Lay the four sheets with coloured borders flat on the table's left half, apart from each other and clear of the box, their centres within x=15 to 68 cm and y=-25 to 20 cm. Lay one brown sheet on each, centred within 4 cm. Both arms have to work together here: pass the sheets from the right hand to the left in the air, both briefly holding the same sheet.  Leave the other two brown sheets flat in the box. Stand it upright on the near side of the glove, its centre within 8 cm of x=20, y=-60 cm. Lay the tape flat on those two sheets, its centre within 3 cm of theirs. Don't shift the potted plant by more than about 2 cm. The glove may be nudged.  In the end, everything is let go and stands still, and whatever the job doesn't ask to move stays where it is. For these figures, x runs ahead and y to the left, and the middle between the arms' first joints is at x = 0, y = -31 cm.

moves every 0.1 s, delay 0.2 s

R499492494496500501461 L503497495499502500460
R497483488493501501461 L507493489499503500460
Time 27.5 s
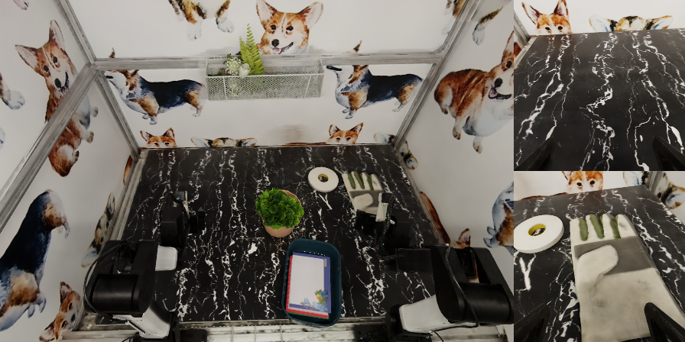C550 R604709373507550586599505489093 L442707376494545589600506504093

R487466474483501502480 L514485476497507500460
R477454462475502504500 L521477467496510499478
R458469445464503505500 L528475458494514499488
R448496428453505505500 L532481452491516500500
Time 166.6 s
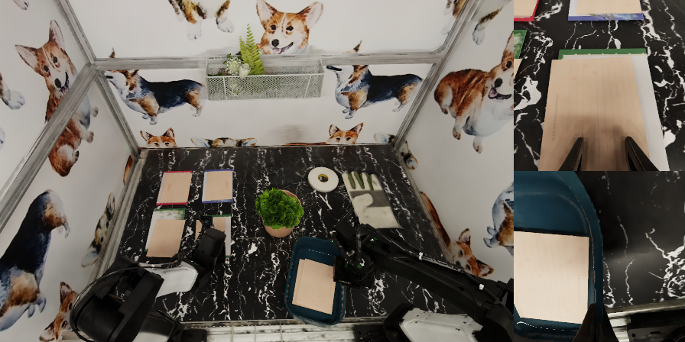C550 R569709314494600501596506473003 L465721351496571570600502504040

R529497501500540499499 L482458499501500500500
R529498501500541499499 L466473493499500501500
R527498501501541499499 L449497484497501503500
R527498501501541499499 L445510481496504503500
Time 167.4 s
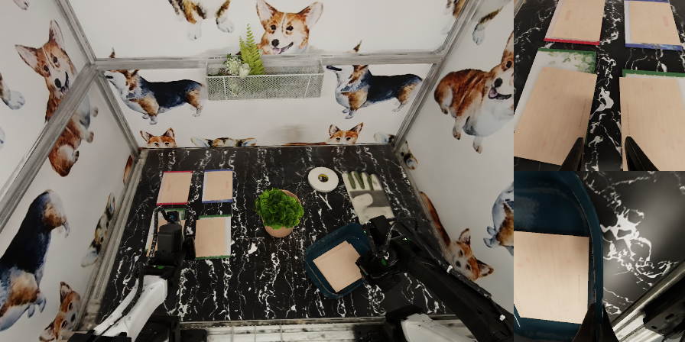C550 R584708315494600505548507413003 L440709348490568572599500513040

R521498500501532496499 L476497499505513500500
R518498500501526496499 L487496502505513500500
R512498500501517496499 L500494505505512501500
R510498501501511496499 L505491507505510501500
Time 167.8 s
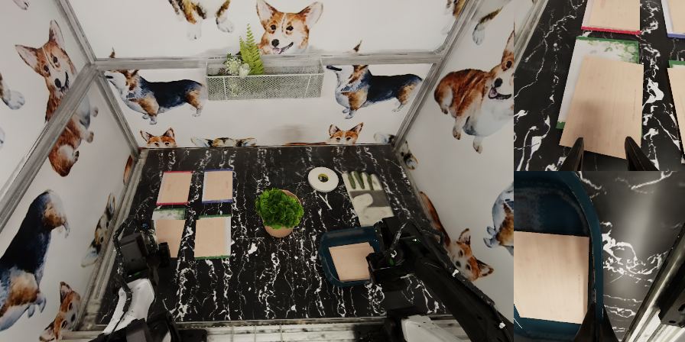C550 R589708314496600506516507401003 L424712344490569571599500514040

R508498501501506496499 L506491507505507501500
R508498501501505496499 L504492506504505500500
R507498501501504496499 L502493505503503500500
R507498501501503496499 L502494504503502500500
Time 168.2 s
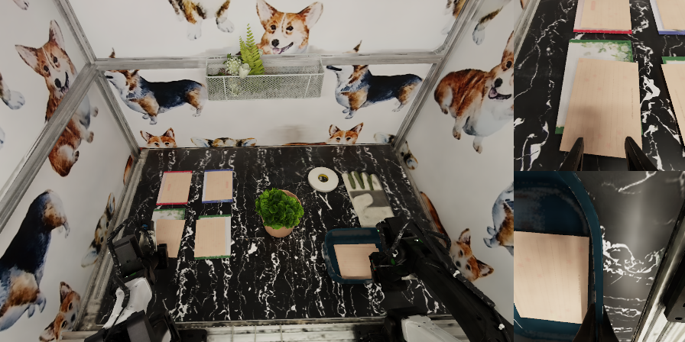C550 R590709314496600506507506400003 L424712344495568573600500506040

R506498501501503496499 L501494504
R505498501501502497499 L501495503
R503498501 L500496502
R501498501 L500496502
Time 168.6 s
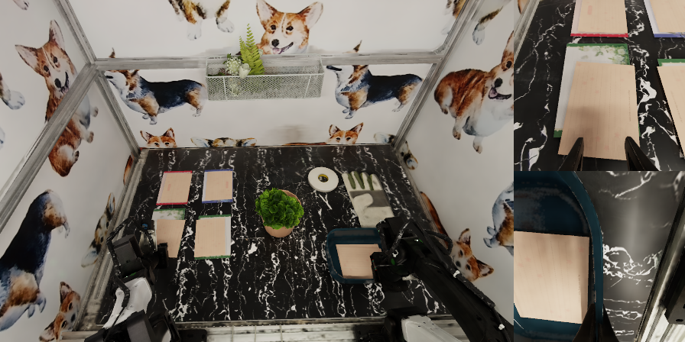C550 R591708314499600506504506400003 L424711345497567575600500504040

R500498501 L500497501
R499498502 L499497501
R499498502 L499497501
R499498502
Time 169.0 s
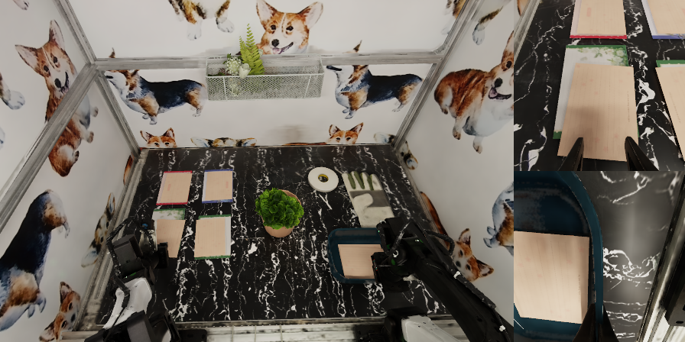C550 R592708314500600506503506400003 L425711345497566575600500504040

R499498502
R499499502
R499499502
hold
hold
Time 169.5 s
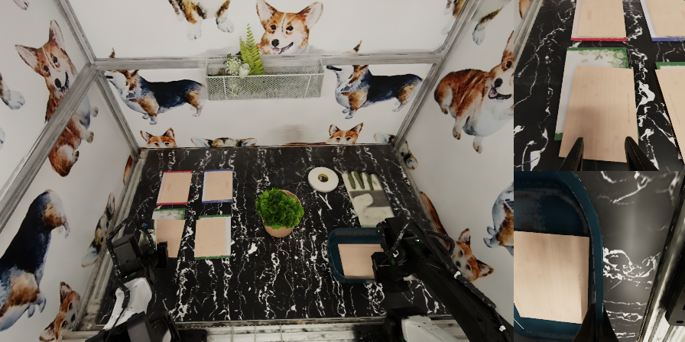C550 R592708314500600506503506400003 L424710346497565576600500504040

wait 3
R500506500
R500512500
R500517500
R500522498
R500518497
R500512498
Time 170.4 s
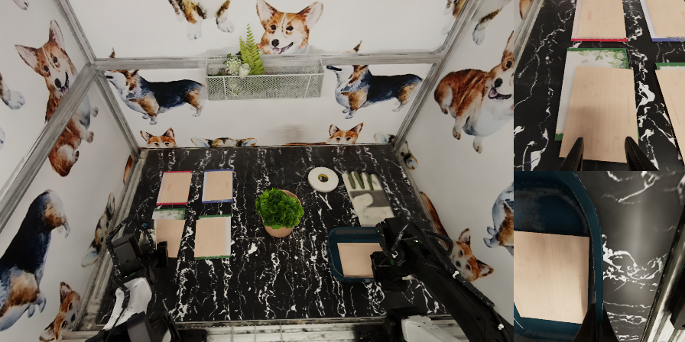C550 R592710315500600508503508400003 L424710346497565576600500504040

R500507499500499500536
R500506497500499500536
R500496494499499500522
R501486492
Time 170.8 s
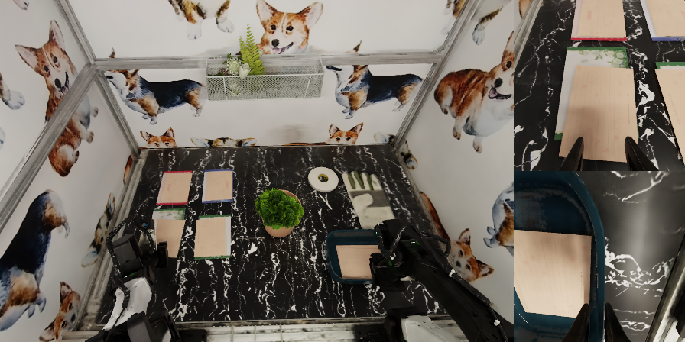C550 R592712316500600509503509400026 L424710346497566575600500504040

R501468494497498499500
R500452498497496499500
R497461517496485496500
R495478530494475492500
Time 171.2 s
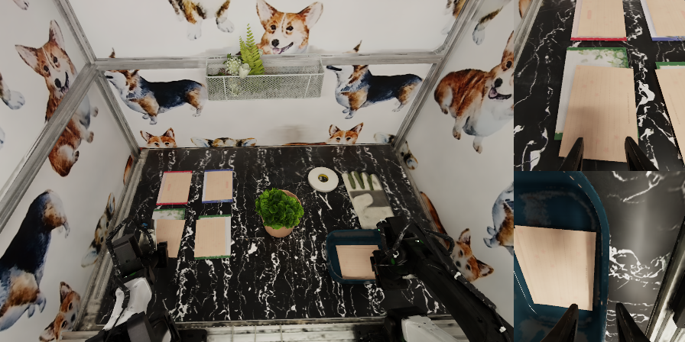C550 R591706317500599511504511401037 L424710346497566575600500504040

R493498551493463487500
R491505569497455485500
R491503584504450486529
R490499591509448486529
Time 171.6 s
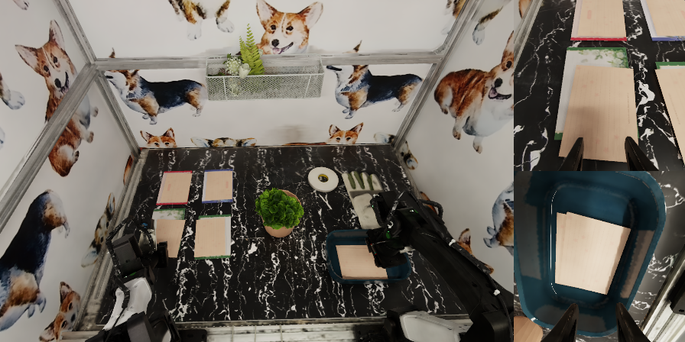C550 R589698329504600506527505404037 L424710346497566575600500504040

R490499593510446487515
R489501593511445486500
R486503592512445487500
R483504591512445488500
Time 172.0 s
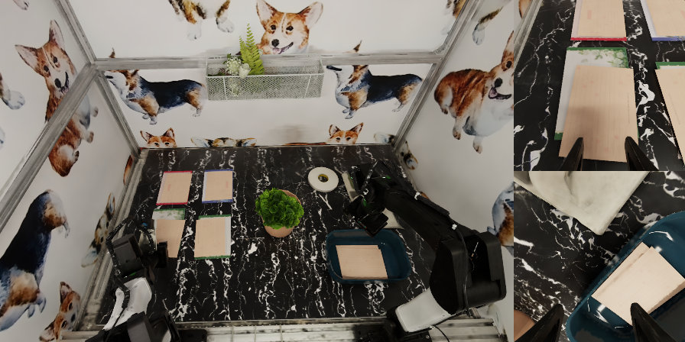C550 R586699358510598516569504427066 L424710346497566575600500504040

R475507589513446491500
R468511585513447493500
R460519575511453495500
R454525568509459498500
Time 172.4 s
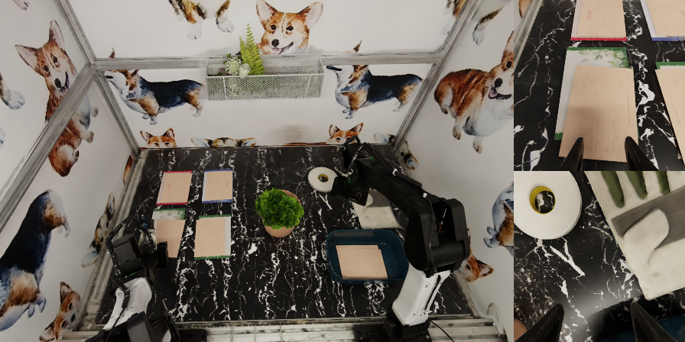C550 R581701386508595531596502471066 L424710346497566575600500504040

R455530560506469499500
R458533555505478501500
R469529543503486501500
R477525534502491502500
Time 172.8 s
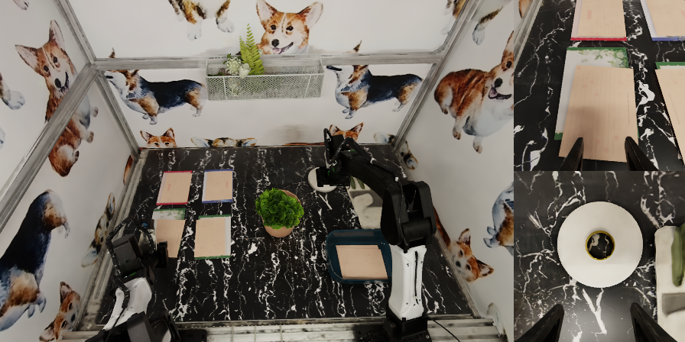C550 R570710408499592539600499506066 L424710346497566575600500504040

R485515519501494502500
R489508509500495502500
R491505501500496502500
R491505500499496502500
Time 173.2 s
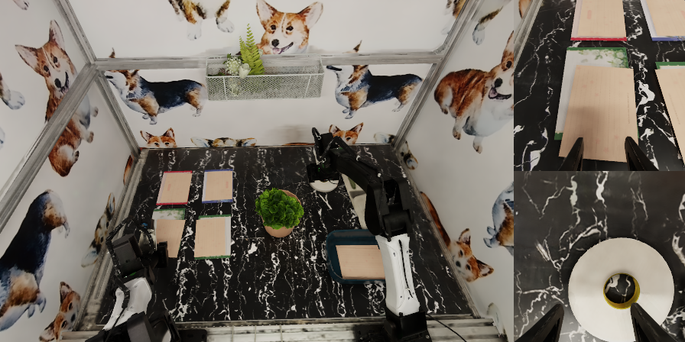C550 R565716418497591541599498512066 L424710346497566575600500504040

R491506500499496502500
R491506500499496502500
R492506500499497501500
R494505500
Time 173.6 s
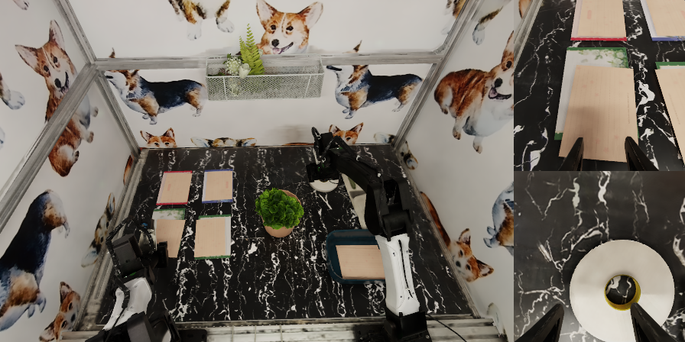C550 R565716419496591541599498513066 L424710346497566575600500504040

R497503500
hold
R501498501
R501499501
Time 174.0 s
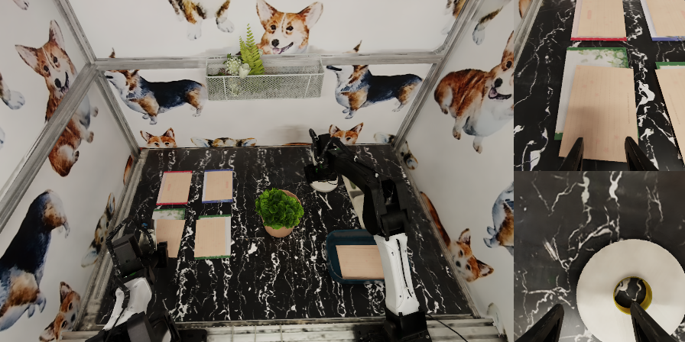C550 R563718418494592540599499516066 L424710346497566575600500504040

R501499501
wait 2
L500503510
L500505520
L499515529
L499521534
L498523525503499501500
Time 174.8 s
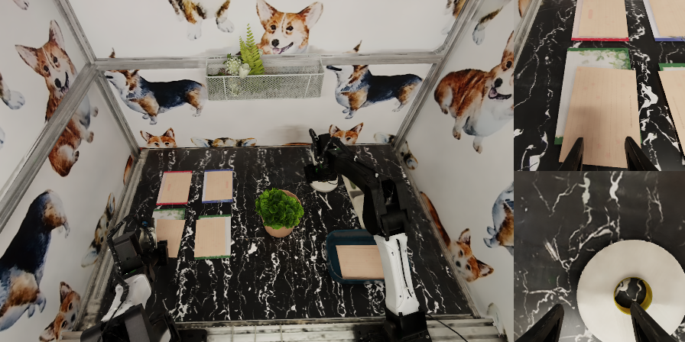C550 R562717418494591540599499516066 L424712348497567574600500504040

L497516519506499502500
L496509513507499503500
L499510507506500502500
L502510501503500501500
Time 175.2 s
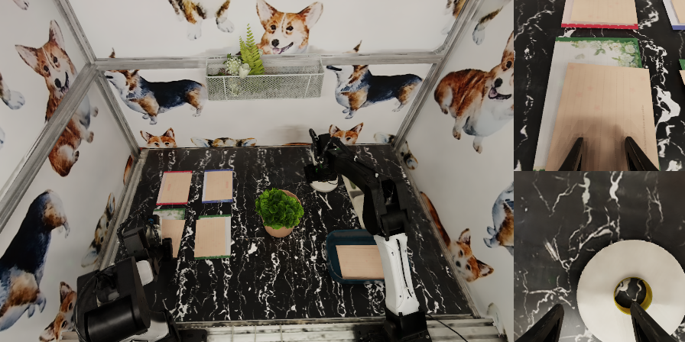C550 R562717418494591540599499516066 L423721354498569572600499504040

L504508499
L504508502
L502508507
L501508512
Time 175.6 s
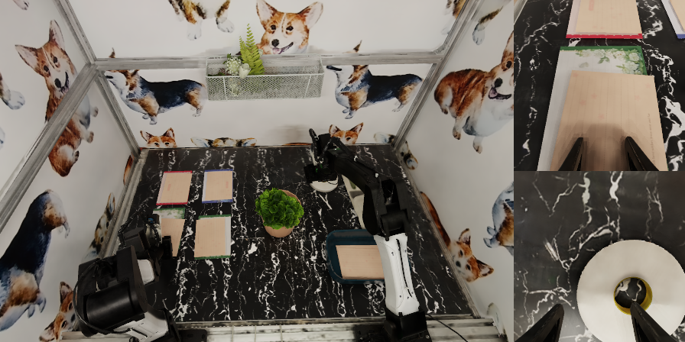C550 R562717418494591540599499516066 L422721357496565576600501505040

L500508515
L502508508
L504508502
L505501497
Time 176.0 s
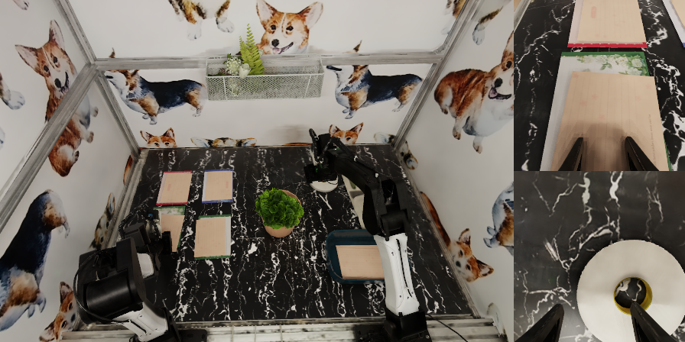C550 R562717418494591540599499516066 L421721361496564576600501505040

L505494497
L505485497
L505478498
L508466495
